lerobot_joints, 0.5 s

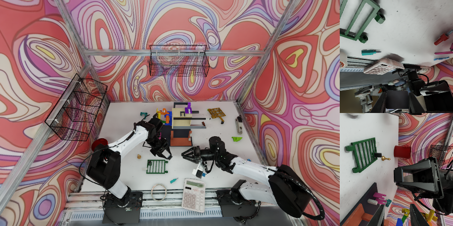R joints 35 70 22 25 -49 -110, 181 -27 155, 8 96 -27, 0 27 96, 31. L joints -30 92 68 -63 40 -70, 192 65 140, -31 -58 -76, 68 -68 25, 27. Camera -123 65 890, 64 -2 -77, -2 -100 1
{"right_j1.pos": 34.8, "right_j2.pos": 70.1, "right_j3.pos": 22.0, "right_j4.pos": 24.7, "right_j5.pos": -48.6, "right_j6.pos": -110.2, "right_grip.pos": 34, "left_j1.pos": -29.8, "left_j2.pos": 92.4, "left_j3.pos": 67.8, "left_j4.pos": -63.2, "left_j5.pos": 40.3, "left_j6.pos": -70.1, "left_grip.pos": 29}

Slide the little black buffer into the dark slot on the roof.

{"right_j1.pos": 39.6, "right_j2.pos": 75.8, "right_j3.pos": 22.8, "right_j4.pos": 31.5, "right_j5.pos": -46.5, "right_j6.pos": -110.6, "right_grip.pos": 35, "left_j1.pos": -29.8, "left_j2.pos": 92.4, "left_j3.pos": 67.8, "left_j4.pos": -63.2, "left_j5.pos": 40.3, "left_j6.pos": -70.1, "left_grip.pos": 0}
